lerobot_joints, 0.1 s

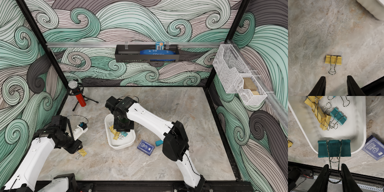R joints 53 122 119 -78 -3 51, 261 57 159, 6 16 -99, 5 -99 -16, 18. L joints 7 60 45 -63 9 38, 194 300 115, 23 -14 -96, -54 -84 -1, 37. Camera -134 -60 893, 66 0 -75, 0 -100 0
{"right_j1.pos": 52.7, "right_j2.pos": 122.3, "right_j3.pos": 119.5, "right_j4.pos": -77.9, "right_j5.pos": -3.2, "right_j6.pos": 50.8, "right_grip.pos": 20, "left_j1.pos": 7.1, "left_j2.pos": 60.3, "left_j3.pos": 45.3, "left_j4.pos": -62.5, "left_j5.pos": 9.5, "left_j6.pos": 38.3, "left_grip.pos": 39}

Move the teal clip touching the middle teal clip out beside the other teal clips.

{"right_j1.pos": 50.9, "right_j2.pos": 113.3, "right_j3.pos": 116.3, "right_j4.pos": -80.4, "right_j5.pos": -3.9, "right_j6.pos": 48.0, "right_grip.pos": 0, "left_j1.pos": 0.2, "left_j2.pos": 67.1, "left_j3.pos": 51.4, "left_j4.pos": -63.4, "left_j5.pos": 8.6, "left_j6.pos": 32.3, "left_grip.pos": 40}
